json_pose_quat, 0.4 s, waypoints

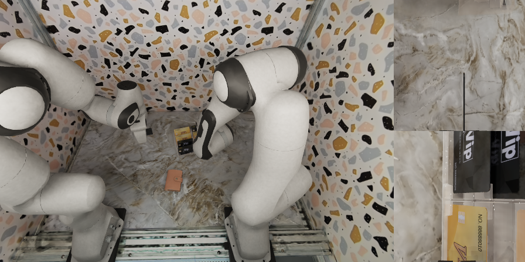R 379 -139 60, 15 4 -99, 95 26 15, 5. L 377 166 178, 7 2 -100, -96 -26 -7, 1. Camera -208 -72 868, 65 -3 -76, -2 -100 2
{"right": {"position": [0.379, -0.139, 0.060], "rotation": [0.047, 0.606, 0.792, 0.061], "gripper": 0.005}, "left": {"position": [0.377, 0.166, 0.178], "rotation": [0.028, -0.793, 0.608, -0.022], "gripper": 0.001}}

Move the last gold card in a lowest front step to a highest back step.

{"right": {"position": [0.380, -0.139, 0.058], "rotation": [0.048, 0.604, 0.793, 0.060], "gripper": 0.008}, "left": {"gripper": 0.000}}
